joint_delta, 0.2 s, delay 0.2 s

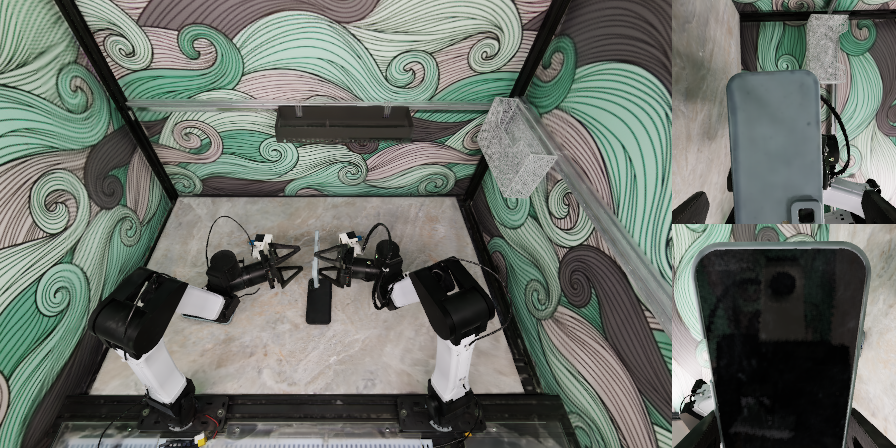R joints 23 109 41 67 -59 91, 323 -11 176, 14 99 -1, -3 -1 -100, 74. L joints -20 101 31 70 47 -90, 330 50 183, 39 -92 0, 0 0 100, 92. Camera -137 -51 883, 65 0 -76, 0 -100 0

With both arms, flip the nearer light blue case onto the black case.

R500499498497504498482 L473553556481460498501
